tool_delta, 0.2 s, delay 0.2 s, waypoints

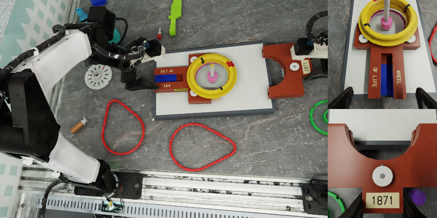R 261 655 315, -52 86 1, 0 -1 100, 50. L -150 616 328, 66 75 0, -5 4 -100, 89. Camera 712, -19 93 32, 98 20 0

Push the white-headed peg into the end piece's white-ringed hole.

R501501500500500500460 L481506510496506498501
